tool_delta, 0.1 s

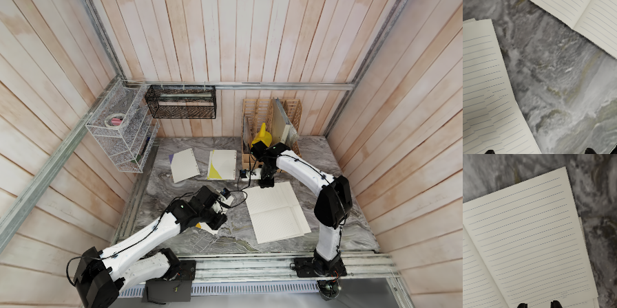R 151 756 435, -7 100 2, 9 -1 100, 17. L -41 757 289, 43 86 29, 70 -12 -70, 56. Camera 884, 1 77 63, 100 -1 0

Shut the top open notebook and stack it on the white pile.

R513527540511492465499 L535538514526501541501
